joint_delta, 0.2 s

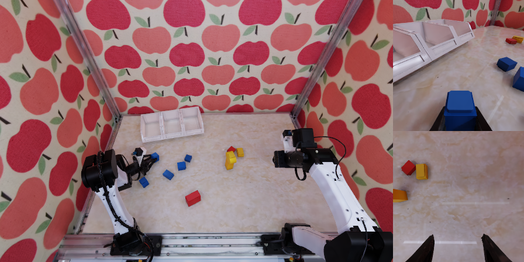R joints -2 67 61 -54 -1 0, 286 -308 186, 49 0 -87, -2 -100 -1, 59. L joints 21 122 37 58 65 23, 400 293 36, 67 -71 -20, -72 -69 4, 31. Camera -126 43 883, 64 2 -77, 0 -100 -2

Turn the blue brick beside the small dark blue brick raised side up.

R500500500500500500501 L506510488544504490488
